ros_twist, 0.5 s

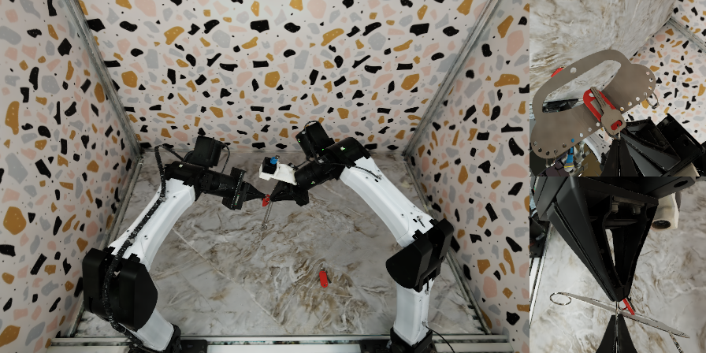R 328 30 257, -3 69 -72, 100 -1 -5, 2. L 331 67 264, 13 -85 -52, 72 -28 63, 2. Camera -115 75 875, 64 -2 -77, -1 -100 2

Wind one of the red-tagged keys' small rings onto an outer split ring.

right_twist: {linear: {x: -0.002, y: 0.002, z: -0.001}, angular: {x: 0.00, y: 0.00, z: 0.00}}
right_gripper: {position: 0.000}
left_twist: {linear: {x: -0.001, y: 0.002, z: -0.003}, angular: {x: 0.00, y: 0.00, z: 0.00}}
left_gripper: {position: 0.000}
